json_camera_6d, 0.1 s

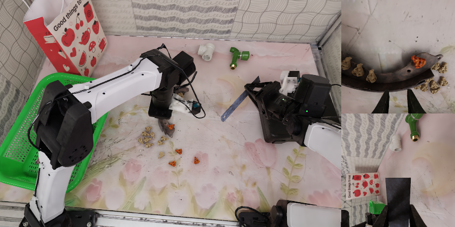R 246 -71 685, -49 -45 75, 45 61 65, 26. L -28 -3 729, -4 42 91, -16 89 -42, 25. Camera 711, -2 -45 -89
{"right": {"position": [0.246, -0.071, 0.685], "rotation": [0.749, -0.656, 0.095, 0.450, 0.609, 0.653], "gripper": 0.026}, "left": {"position": [-0.028, -0.003, 0.729], "rotation": [0.986, 0.167, -0.028, -0.163, 0.894, -0.417], "gripper": 0.025}}

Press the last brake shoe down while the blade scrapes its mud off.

{"right": {"position": [0.246, -0.071, 0.685], "rotation": [0.749, -0.655, 0.097, 0.450, 0.611, 0.651], "gripper": 0.000}, "left": {"position": [-0.027, -0.011, 0.729], "rotation": [0.743, 0.642, -0.190, -0.667, 0.681, -0.303], "gripper": 0.024}}
